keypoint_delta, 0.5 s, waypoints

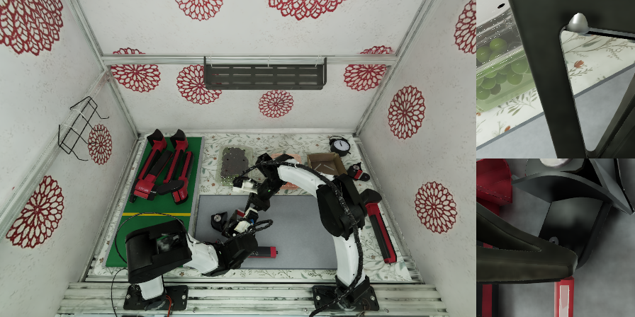R 29 802 402, -60 70 -38, 7 52 85, 1. L 8 814 384, 17 30 94, 88 39 -29, 54. Camera 892, -1 77 63, 100 1 0

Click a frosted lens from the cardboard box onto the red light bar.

R500501501500503503500498496 L501499498510506497486495505
